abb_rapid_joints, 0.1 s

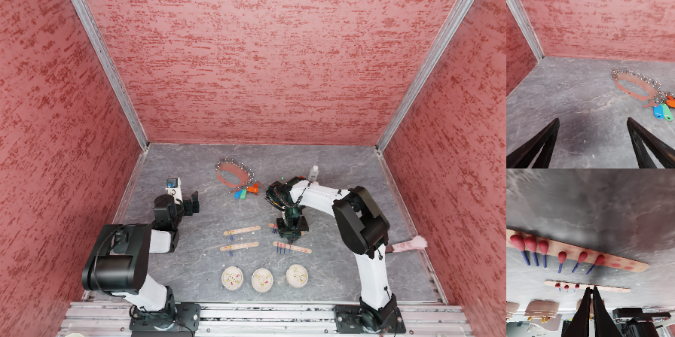R joints 37 121 84 -68 -9 30, 244 -91 22, -29 -5 -95, 10 -99 3, 4. L joints 2 90 21 47 3 -4, 388 308 98, 93 -2 -37, 0 -100 7, 92. Camera -124 56 882, 63 -1 -77, 1 -100 1
T_ROB_R: MoveAbsJ [37.1,121.4,84.0,-67.9,-8.5,30.4], vmax, fine, tool0;
T_ROB_R: g_MoveTo 4.0;
T_ROB_L: MoveAbsJ [1.8,89.5,20.9,46.9,2.7,-3.6], vmax, fine, tool0;
T_ROB_L: g_MoveTo 92.1;

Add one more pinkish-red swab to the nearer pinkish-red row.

T_ROB_R: MoveAbsJ [37.3,120.8,83.6,-68.1,-10.3,30.7], vmax, fine, tool0;
T_ROB_R: g_MoveTo 0.0;
T_ROB_L: g_MoveTo 92.2;
